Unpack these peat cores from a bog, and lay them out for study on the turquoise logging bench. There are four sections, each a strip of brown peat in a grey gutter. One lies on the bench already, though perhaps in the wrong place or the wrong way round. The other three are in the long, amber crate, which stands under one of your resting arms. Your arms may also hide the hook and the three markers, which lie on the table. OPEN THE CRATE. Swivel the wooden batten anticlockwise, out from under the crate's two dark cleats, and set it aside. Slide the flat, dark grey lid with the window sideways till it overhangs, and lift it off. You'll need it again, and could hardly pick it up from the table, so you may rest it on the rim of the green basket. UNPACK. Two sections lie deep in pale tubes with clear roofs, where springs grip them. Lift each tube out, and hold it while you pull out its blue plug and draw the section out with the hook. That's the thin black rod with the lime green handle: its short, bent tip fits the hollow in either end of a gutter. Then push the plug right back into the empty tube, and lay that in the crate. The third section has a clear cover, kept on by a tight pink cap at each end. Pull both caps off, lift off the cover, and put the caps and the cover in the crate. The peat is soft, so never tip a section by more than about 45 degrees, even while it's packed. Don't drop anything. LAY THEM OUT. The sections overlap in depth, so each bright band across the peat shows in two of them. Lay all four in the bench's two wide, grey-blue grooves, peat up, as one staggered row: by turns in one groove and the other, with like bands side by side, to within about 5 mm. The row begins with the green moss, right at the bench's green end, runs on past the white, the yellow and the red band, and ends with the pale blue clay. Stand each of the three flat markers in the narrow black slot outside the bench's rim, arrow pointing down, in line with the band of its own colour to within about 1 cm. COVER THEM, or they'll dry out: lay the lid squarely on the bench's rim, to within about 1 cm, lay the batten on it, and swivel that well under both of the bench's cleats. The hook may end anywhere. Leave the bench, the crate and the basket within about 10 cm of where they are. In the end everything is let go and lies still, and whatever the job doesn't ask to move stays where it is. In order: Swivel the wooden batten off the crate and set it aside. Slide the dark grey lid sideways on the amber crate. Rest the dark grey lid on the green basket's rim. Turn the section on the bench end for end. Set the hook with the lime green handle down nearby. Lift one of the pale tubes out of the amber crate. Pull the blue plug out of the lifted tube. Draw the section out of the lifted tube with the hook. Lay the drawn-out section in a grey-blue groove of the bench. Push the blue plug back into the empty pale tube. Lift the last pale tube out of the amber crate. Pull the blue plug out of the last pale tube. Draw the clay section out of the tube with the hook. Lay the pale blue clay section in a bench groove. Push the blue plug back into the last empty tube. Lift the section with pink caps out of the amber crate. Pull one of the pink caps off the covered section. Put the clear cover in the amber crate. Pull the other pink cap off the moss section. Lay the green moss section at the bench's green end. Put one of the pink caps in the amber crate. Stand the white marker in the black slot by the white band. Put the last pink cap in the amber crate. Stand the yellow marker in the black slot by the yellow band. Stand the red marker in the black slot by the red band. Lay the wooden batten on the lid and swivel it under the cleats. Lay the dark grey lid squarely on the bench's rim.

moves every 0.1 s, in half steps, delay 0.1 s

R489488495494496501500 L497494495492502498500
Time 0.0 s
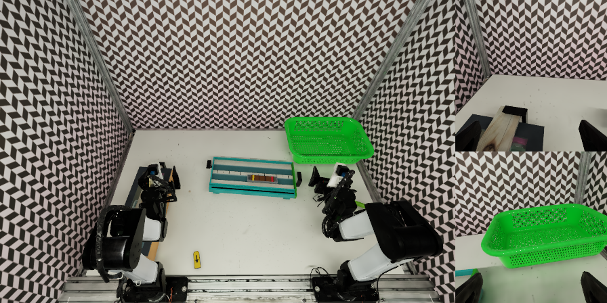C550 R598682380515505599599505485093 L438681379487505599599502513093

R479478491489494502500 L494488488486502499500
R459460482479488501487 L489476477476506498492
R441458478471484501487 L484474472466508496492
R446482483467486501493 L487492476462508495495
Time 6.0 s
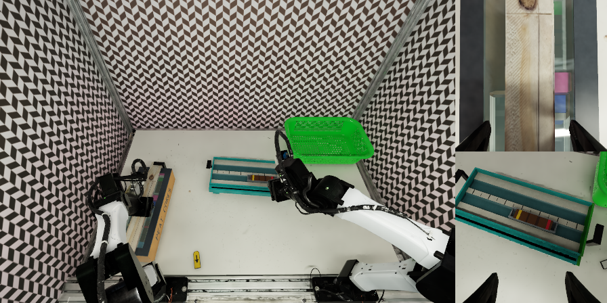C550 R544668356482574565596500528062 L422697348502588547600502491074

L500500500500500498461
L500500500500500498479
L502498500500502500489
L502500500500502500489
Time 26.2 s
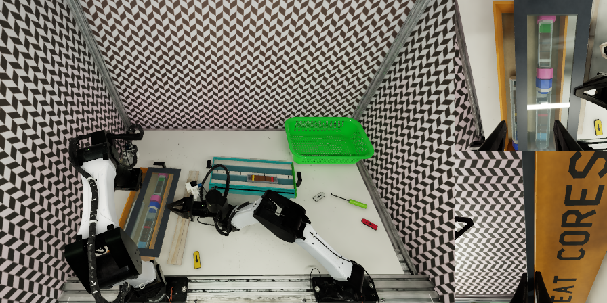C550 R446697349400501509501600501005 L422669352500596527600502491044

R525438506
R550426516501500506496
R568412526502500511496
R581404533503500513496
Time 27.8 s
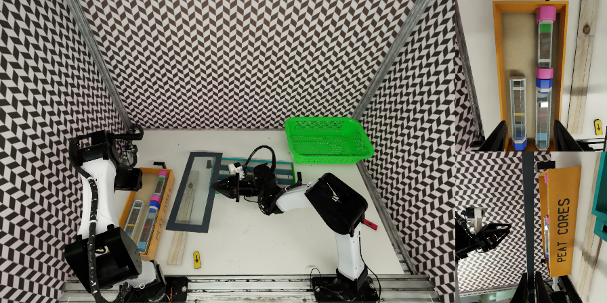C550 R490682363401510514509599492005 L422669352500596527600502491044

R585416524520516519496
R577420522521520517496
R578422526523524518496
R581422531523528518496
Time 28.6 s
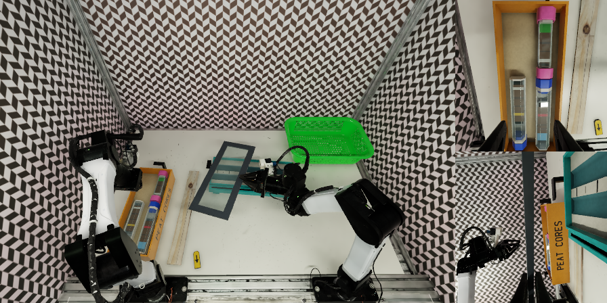C550 R515678369407510536507599491005 L422669352500596527600502491044

R582430536523532514496
R584430536523532514496
R581430533523530514496
R584430534524532512496
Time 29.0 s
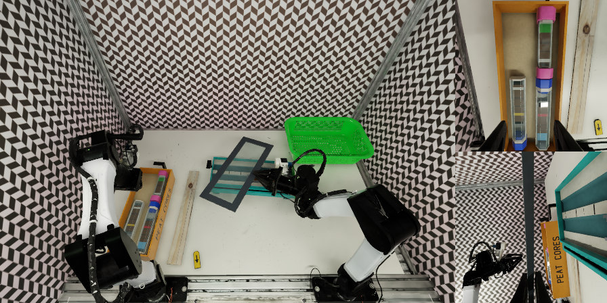C550 R528677374414510551506599490005 L422669352500596527600502491044

R586432535524532512496
R581434531524530512496
R582438534524532510496
R587440533524532510496
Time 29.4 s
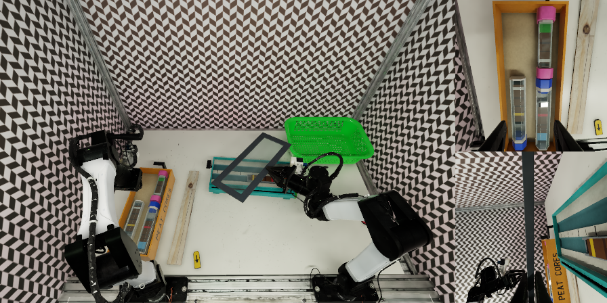C550 R540676378424511564505599490005 L422669352500596527600502491044

R581438531526530510496
R585436532527532508496
R587434533527532508496
R581434529527530506496
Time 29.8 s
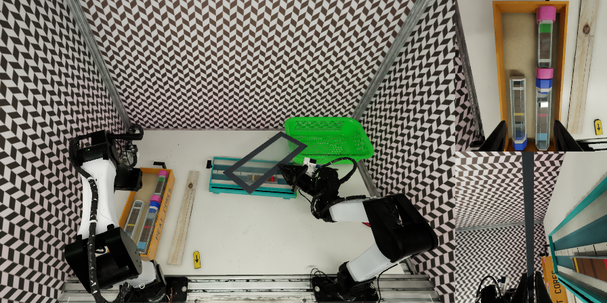C550 R553678382435512575504599488005 L422669352500596527600502491044

R587436531527532506496
R587440531527532506496
R584440528528530504496
R585442530528532504496
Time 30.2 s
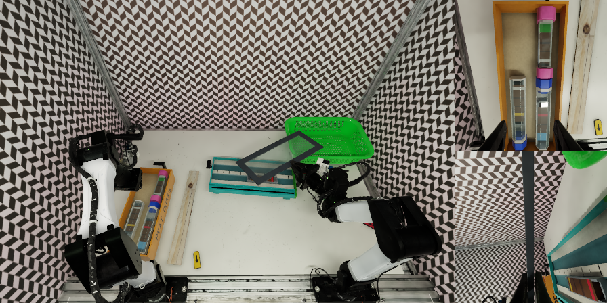C550 R566678387448512585503599488005 L422669352500596527600502491044

R587448531528532504496
R583452530528530502496
R587462531526532502496
R589466531524532502496
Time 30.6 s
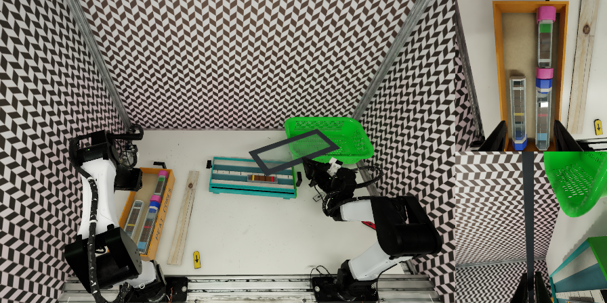C550 R578678391462510592502599490005 L422669352500596527600502491044

R584462528524530502496
R585464530526532502496
R587462533529532501496
R582460534529532501496
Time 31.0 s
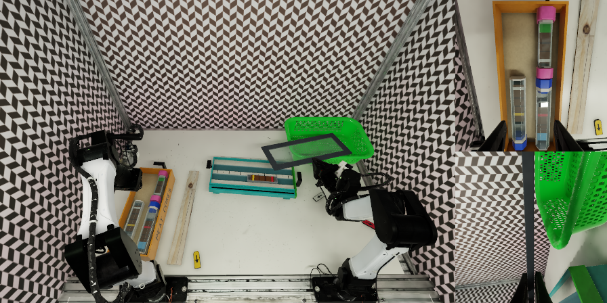C550 R590683394476512596501599487005 L422669352500596527600502491044

R584462534529534499496
R584458538533534498496
R580458537533532498496
R565460530531524497496
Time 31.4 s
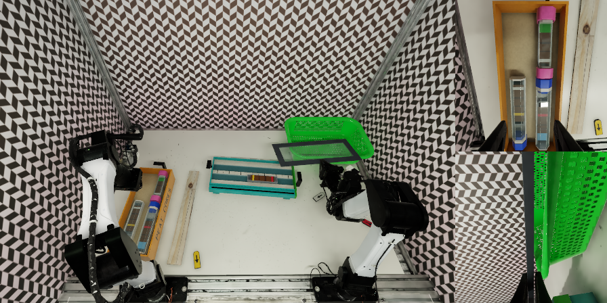C550 R601690397491514599500599486005 L422669352500596527600502491044

R551464520528520496496
R536472514523514497496
R528480513521510497496
R524486510517510496496
